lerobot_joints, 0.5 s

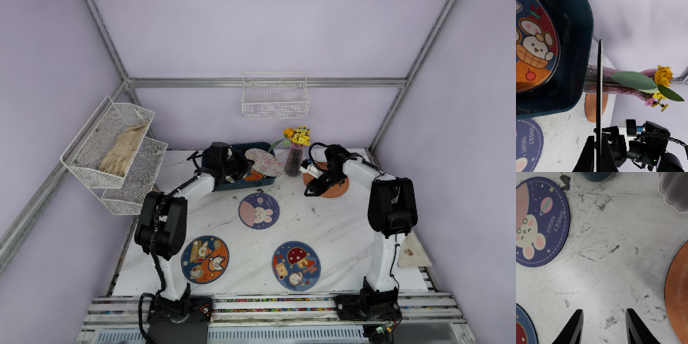R joints 7 118 91 -53 -28 -33, 416 -170 82, 9 48 -87, 69 -66 -30, 39. L joints -17 107 75 1 28 -67, 481 72 192, 58 -68 -45, 21 -41 89, 3. Camera -131 58 877, 64 -1 -77, -2 -100 0
{"right_j1.pos": 6.9, "right_j2.pos": 118.3, "right_j3.pos": 91.0, "right_j4.pos": -52.9, "right_j5.pos": -28.0, "right_j6.pos": -33.1, "right_grip.pos": 42, "left_j1.pos": -17.1, "left_j2.pos": 107.2, "left_j3.pos": 75.4, "left_j4.pos": 0.6, "left_j5.pos": 28.2, "left_j6.pos": -67.4, "left_grip.pos": 3}

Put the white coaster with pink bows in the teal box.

{"right_j1.pos": 6.9, "right_j2.pos": 118.3, "right_j3.pos": 91.0, "right_j4.pos": -52.9, "right_j5.pos": -28.0, "right_j6.pos": -33.1, "right_grip.pos": 41, "left_j1.pos": -8.7, "left_j2.pos": 121.3, "left_j3.pos": 96.1, "left_j4.pos": -15.7, "left_j5.pos": 43.2, "left_j6.pos": -54.5, "left_grip.pos": 0}
